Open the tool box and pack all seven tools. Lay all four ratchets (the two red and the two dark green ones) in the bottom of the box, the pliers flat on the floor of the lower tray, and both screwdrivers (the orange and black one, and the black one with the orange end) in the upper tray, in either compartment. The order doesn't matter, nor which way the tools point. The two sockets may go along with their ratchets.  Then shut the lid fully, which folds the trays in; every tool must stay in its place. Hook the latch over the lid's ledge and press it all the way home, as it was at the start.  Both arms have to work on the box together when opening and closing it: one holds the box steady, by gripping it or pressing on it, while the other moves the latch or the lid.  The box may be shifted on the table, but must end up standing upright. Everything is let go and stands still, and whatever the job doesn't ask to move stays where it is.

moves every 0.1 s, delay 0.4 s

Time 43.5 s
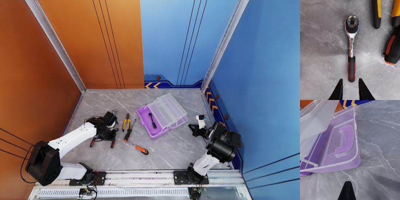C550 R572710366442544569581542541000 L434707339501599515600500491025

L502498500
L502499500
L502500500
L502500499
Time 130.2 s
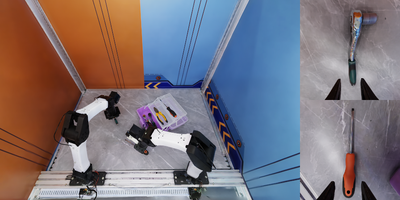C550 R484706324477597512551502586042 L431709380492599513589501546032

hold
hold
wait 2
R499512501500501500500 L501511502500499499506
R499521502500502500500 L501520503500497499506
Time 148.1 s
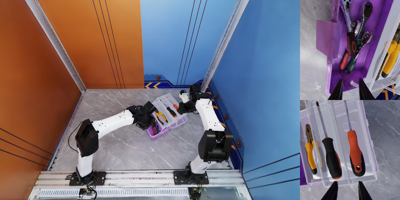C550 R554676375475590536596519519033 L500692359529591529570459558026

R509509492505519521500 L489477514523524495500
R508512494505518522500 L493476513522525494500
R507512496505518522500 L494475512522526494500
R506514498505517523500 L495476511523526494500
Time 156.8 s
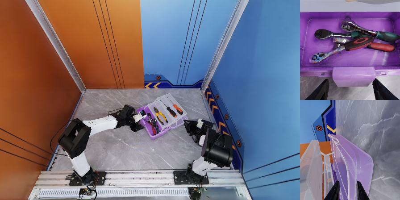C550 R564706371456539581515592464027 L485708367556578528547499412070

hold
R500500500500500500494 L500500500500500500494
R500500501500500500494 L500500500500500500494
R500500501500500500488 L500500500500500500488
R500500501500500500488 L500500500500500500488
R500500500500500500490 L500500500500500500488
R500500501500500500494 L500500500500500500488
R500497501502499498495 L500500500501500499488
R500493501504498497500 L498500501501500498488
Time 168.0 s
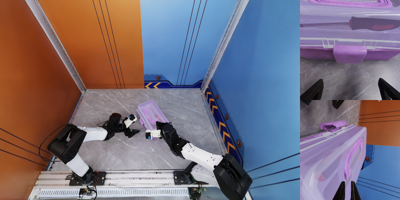C550 R512687358463538585493408539010 L477707362576553537547494412088

R496519492492495498500 L502492504504500498500
R496519492492495498500 L502492504504500498500
R496519492492495498500 L502493504503500498500
R496519492492495498500 L501493503503500499500
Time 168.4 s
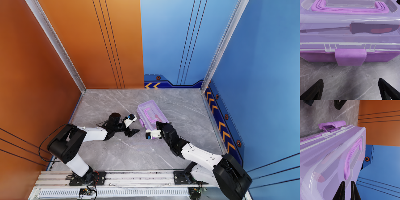C550 R512687358463538585493408538010 L477705363578551538546496411088

R496519492492495498500 L501494503503500499500
R496519492492495498500 L501494503503500499500
R496519492492495498500 L501494503
R497519492492495497500 L501494503
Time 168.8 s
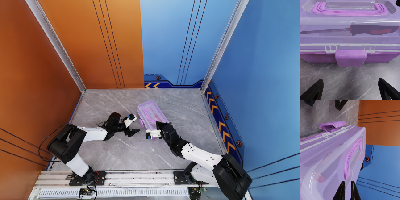C550 R512687358463538585494408538010 L477705363578550538546496411088

R497518492493496497500 L501495503
R498518492493496497500 L501495503
R498518492493497497500 L501495503
R498518492493497497500 L501495503
R498518492493497497500 L501495503
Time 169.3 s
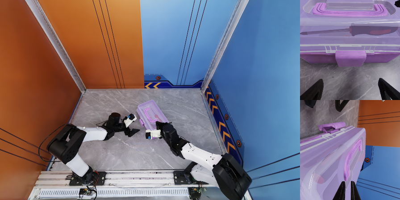C550 R512687358462538584494408539009 L477705363578550538546497411088

R498518492493497497500 L501495503
R499518492493497497500 L501495503
R499518492493497496500 L501496502
R499518492493497496500 L501497502
R498518492493497496500 L500498501
R499518492493497497500 L500498501
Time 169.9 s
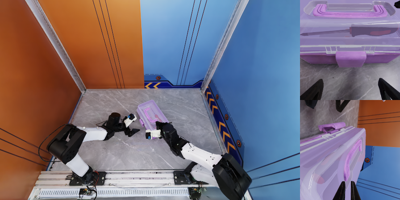C550 R512687358462538584494408539009 L478704364578549539546497411088

R499518492493497497500
R499518492493497496500
R498518492493497496500
R498518492493497497500
R499520492493497496500 L500500501500500500494
R499522492493497497500 L500500501500500500494
R499524492493497496500 L503500502500500500488
R499525491493497496500 L506500503499499501488
R500526491492497496500 L508500504499499501488
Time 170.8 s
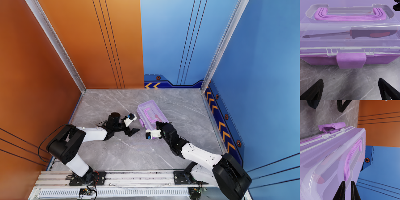C550 R512687358462538584494408539009 L478704364578549539546498411086

R501527491492497496500 L510500506499499502488
R501527491492497495500 L511500508498499502488
R501527490491497495500 L512504507497499503488
R501527490491497494500 L512510507496498503488
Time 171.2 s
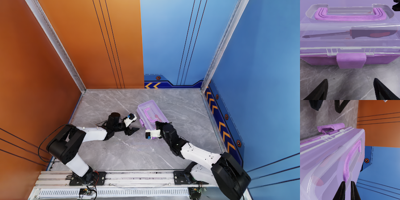C550 R511687358461536584495407537009 L478703364578548539546498411069

R502527489491498494500 L513516506495498504488
R502527489491498494500 L513519506495498504488
R502527490491498494500 L512518507496498503488
R503527490491498494500 L512518507496497502488
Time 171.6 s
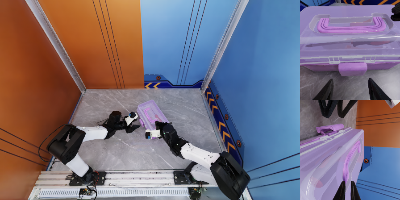C550 R511687359460535585495407537009 L481700366579547540545501411051

R503527490491498494500 L512517508497497501488
R503527490491498494500 L513513509498498501488
R503527490491498494500 L514509510499498500488
R503527490491498494500 L514506509500499500489
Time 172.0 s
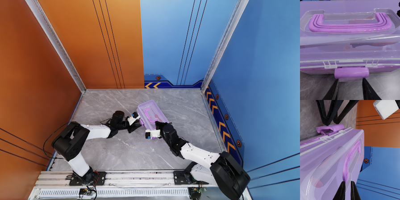C550 R511687359460535585495407537009 L483705367577550539545499411033

R502527490491498494500 L516505508500499500494
R502527490491498494500 L519504507
R502527490491498494500 L520503508
R503527490491498494500 L518502508
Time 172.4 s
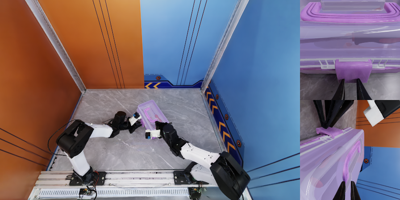C550 R511687359460535585495407537009 L484708368576552539547498412015

R503527490491498494500 L514501507
R503527490491498494500 L513500506
R503527490491498494500 L513499506
R503527490491498494500 L513499506
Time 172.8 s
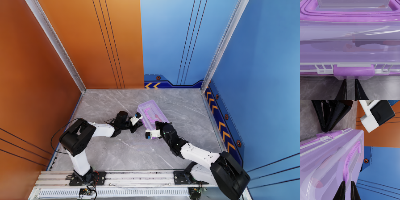C550 R511687359460535585495407537009 L486709369576553539547498412013

R503527490491498494500 L513499506
R502527490491498494500 L513499506
R502527490491498494500 L513499506
R503527490491498494500 L513499506
R503527490491498494500 L513499506
R503527490491498494500 L504495501501500498537
R502527490491498494500 L494491497501500498537
R502512492491498494500 L485487491501500497520
R502497495491498494500 L478484485501501496500
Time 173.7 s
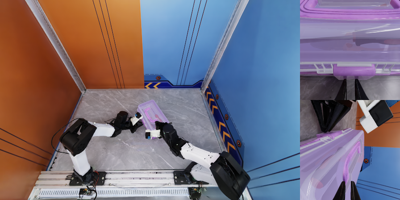C550 R511687359460535585495407537009 L486710369576553539547498412013

R502496495491498494500 L482487490501501497500
R501481495493498496500 L480485487503502494500
R502464497497499498500 L476483481504503491500
R504458494 L480488482503502492500
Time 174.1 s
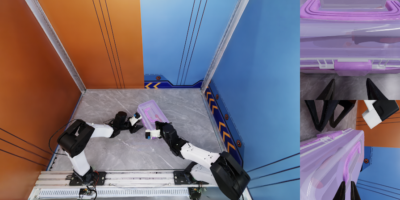C550 R511687358460538584493408539009 L482707367576551540547498412050

R505455492502500502500 L492489491503502494500
R506463490503500502500 L504493498502503497500
R505469490503500502500 L504499498
R503470493503500503500 L504501497
